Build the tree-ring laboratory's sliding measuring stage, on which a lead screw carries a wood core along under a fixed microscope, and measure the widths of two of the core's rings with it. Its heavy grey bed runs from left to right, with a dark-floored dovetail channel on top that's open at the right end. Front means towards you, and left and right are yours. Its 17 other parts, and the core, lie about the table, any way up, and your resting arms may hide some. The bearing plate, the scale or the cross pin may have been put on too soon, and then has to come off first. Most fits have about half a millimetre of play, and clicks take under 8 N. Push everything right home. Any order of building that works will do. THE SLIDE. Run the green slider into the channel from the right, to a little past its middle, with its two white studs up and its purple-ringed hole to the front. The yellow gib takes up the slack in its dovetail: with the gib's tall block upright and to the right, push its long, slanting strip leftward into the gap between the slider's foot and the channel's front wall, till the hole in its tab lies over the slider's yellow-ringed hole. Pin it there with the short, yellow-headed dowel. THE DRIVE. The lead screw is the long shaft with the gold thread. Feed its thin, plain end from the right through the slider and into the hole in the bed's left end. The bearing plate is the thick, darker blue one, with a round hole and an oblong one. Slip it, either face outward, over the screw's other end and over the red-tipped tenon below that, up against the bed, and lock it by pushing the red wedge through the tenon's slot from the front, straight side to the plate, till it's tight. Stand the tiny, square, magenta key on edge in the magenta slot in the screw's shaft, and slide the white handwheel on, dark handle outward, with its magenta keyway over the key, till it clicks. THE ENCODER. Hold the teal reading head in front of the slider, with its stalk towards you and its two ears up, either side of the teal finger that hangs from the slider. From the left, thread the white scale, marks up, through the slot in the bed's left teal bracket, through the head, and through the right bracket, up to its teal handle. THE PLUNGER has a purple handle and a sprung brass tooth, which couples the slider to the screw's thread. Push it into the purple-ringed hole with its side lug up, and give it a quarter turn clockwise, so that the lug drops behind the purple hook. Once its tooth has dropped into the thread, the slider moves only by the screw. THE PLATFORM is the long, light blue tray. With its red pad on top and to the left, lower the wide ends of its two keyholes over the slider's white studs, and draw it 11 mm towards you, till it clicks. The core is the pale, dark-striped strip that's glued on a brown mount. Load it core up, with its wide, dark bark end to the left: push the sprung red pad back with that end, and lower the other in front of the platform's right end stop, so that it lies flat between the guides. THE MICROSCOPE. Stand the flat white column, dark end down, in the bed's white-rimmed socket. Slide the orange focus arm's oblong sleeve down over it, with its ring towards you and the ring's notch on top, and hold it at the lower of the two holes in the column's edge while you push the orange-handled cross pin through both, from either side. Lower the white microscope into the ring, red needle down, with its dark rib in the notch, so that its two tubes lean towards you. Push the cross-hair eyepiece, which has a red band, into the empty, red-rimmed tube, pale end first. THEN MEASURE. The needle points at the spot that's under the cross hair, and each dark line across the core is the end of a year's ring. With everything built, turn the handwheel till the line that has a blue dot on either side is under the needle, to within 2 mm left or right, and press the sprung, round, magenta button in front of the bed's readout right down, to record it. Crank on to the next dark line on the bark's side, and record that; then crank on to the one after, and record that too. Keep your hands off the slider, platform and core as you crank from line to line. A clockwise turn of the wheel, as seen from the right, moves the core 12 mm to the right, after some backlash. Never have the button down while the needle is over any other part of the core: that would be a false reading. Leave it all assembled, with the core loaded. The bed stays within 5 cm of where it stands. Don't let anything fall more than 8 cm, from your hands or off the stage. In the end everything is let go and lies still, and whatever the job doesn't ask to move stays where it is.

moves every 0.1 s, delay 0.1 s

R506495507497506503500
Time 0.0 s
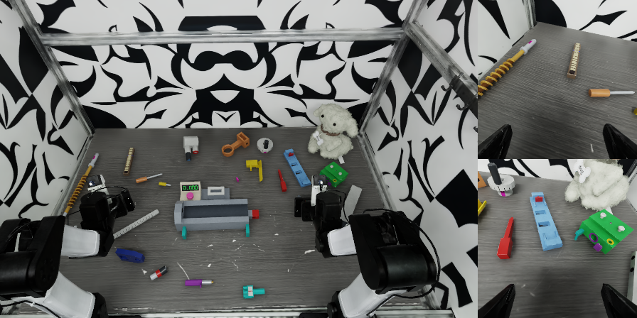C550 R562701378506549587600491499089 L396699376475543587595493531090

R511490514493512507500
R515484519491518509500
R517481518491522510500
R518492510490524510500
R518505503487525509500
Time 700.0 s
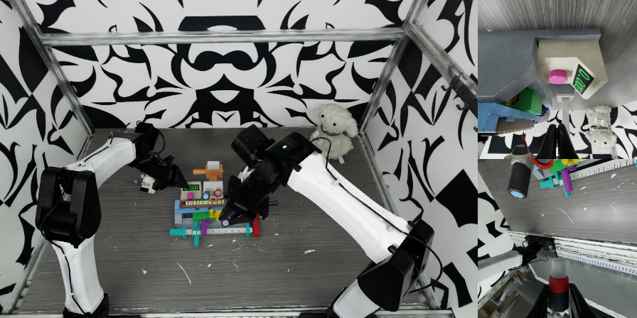C550 R492649329446583484583549474019 L459688380563578501499500600000

R486493528499511506490
R487493526500510506490
R489492524500509506490
R491491522500507505490
R492493521500506505490
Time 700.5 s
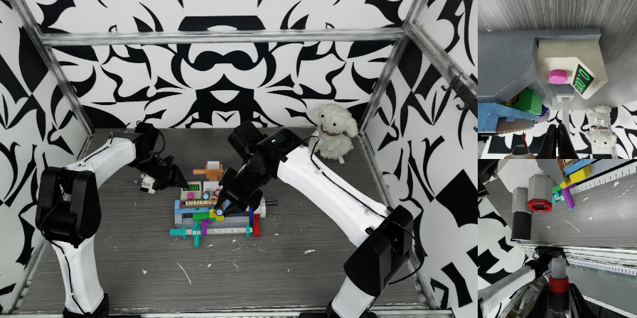C550 R489654338444582486578547459019 L459688380563578501499500600000

R492493519501505505490
R493492517501505505490
R493492515502504504490
R494492514502503504490
R495492514503502504490
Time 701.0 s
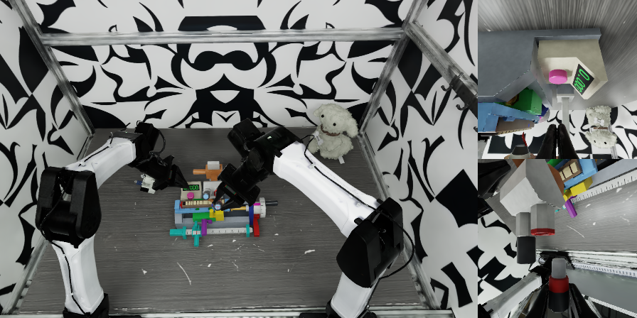C550 R487657343443581487576546454019 L459688380563578501499500600000

R495492514503502504490
R496492514503502504490
R495491511503501504490
R496489509503501504490
R496488508504501504490
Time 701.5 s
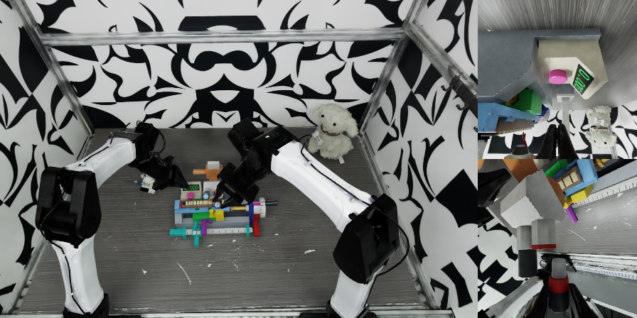C550 R487659346443581487575545452019 L459688380563578501499500600000

R496487507504500504490
R497487507503501504490
R497488506503501504490
R497489505503500503490
R498491504502500502490
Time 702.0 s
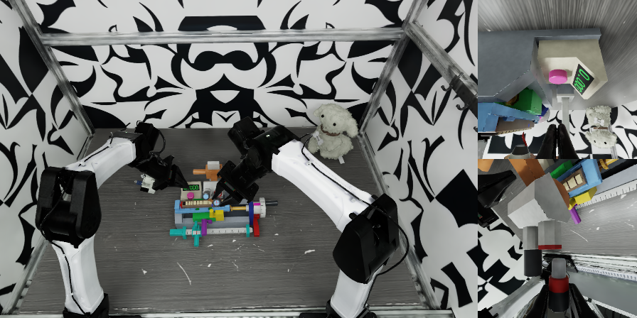C550 R487658347441580488574547452019 L459688380563578501499500600000

R499494502
hold
R501502499
R501502498
R501502499
R501502499
R501502498
R501502499
R501502499
hold
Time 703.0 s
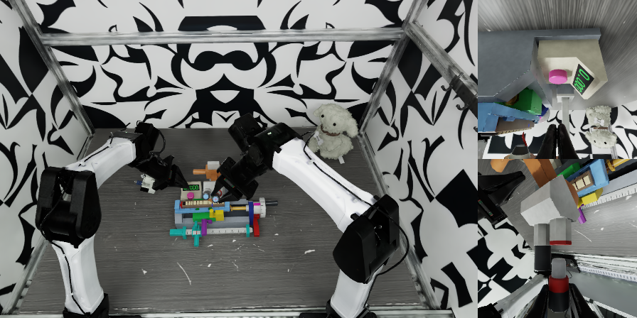C550 R486655348440579490573550453019 L459688380563578501499500600000

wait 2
R501503502501499500490
R501504504
R501505506502498501490
R501506507502498501490
R501504505502498501490
R500503503
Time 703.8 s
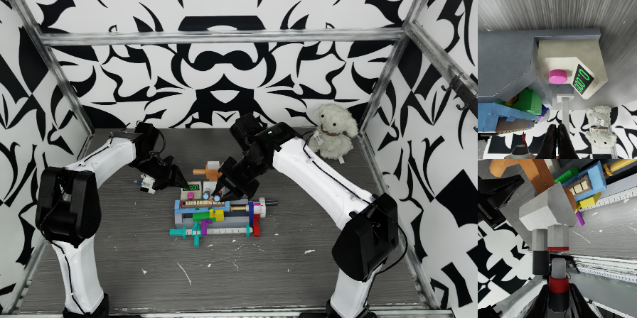C550 R487656349440579490574549454019 L459688380563578501499500600000

R499502502
R499502501
R498502501
R498502501
R499501501
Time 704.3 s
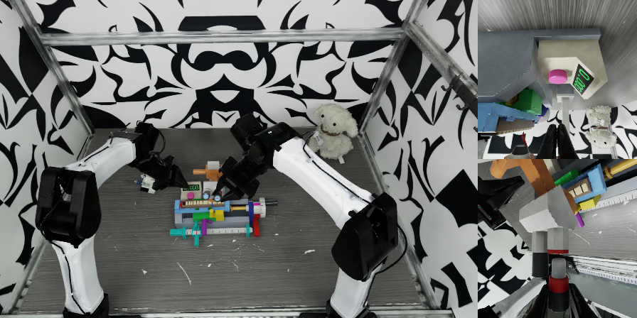C550 R487657349440579490574550454019 L459688380563578501499500600000

hold
hold
hold
hold
R500501500
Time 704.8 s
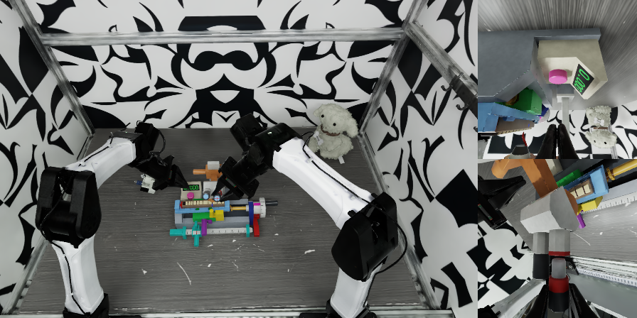C550 R487657350440579490574551455019 L459688380563578501499500600000

R500501501
R500501501
R500501502
R500502503
R500503503
R500503504
R499504504
R499504504
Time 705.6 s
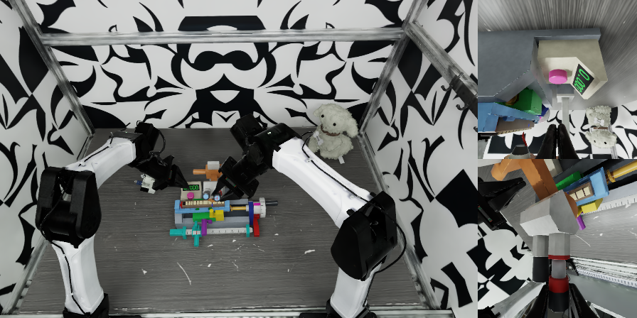C550 R487658350440579490574551455019 L459688380563578501499500600000

R500504505
R500503504
R500502503
hold
hold
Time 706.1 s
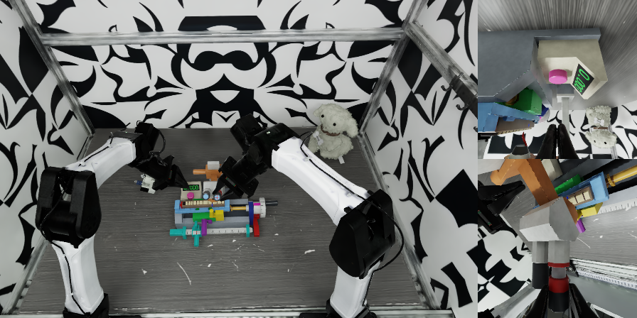C550 R486659352440579490574551455019 L459688380563578501499500600000

R500501502
R500502503
R500503504
R500503504
R500503503
R500502503
R500503503
